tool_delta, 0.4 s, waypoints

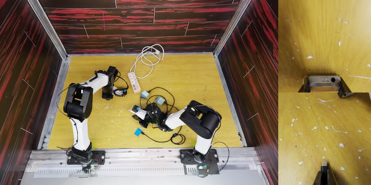R -30 934 370, -75 58 31, 39 1 92, 10. L -211 932 514, -16 98 7, 0 7 -100, 40. Camera 951, -1 86 50, 100 1 0

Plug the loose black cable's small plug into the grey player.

R507498507500503499490 L529535471486516399460
